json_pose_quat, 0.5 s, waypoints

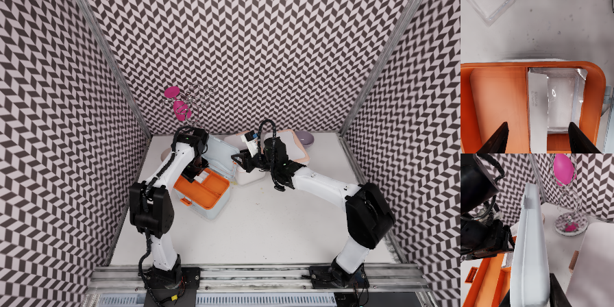R 393 60 238, 48 83 -29, 77 -56 -31, 24. L 363 240 149, 14 17 -98, 81 -58 2, 62. Camera -109 62 878, 63 2 -78, 0 -100 -3
{"right": {"position": [0.393, 0.060, 0.238], "rotation": [0.378, -0.754, -0.280, -0.460], "gripper": 0.024}, "left": {"position": [0.363, 0.240, 0.149], "rotation": [0.042, -0.884, -0.454, -0.101], "gripper": 0.062}}

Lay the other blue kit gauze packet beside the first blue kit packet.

{"right": {"position": [0.393, 0.059, 0.238], "rotation": [0.377, -0.756, -0.282, -0.455], "gripper": 0.018}, "left": {"position": [0.361, 0.244, 0.150], "rotation": [0.065, -0.880, -0.458, -0.110], "gripper": 0.064}}
